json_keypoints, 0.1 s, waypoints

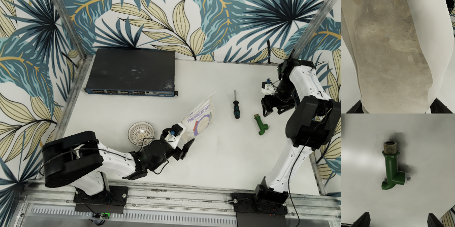R 353 -384 111, -16 -5 -99, 26 -97 0, 64. L 217 -7 130, 72 -66 -22, -67 -74 3, 71. Camera -131 46 869, 52 1 -86, 5 -100 2
{"right": {"points": [372.8, -377.8, 229.1, 342.8, -343.1, 110.6, 364.1, -424.0, 111.0]}, "left": {"points": [130.7, 72.4, 156.6, 186.6, -40.4, 131.7, 247.4, 26.8, 129.1]}}

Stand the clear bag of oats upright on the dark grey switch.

{"right": {"points": [372.8, -376.6, 229.2, 342.1, -342.4, 110.6, 364.0, -423.6, 111.4]}, "left": {"points": [128.9, 75.3, 155.3, 190.4, -28.2, 120.2, 239.1, 26.5, 120.5]}}
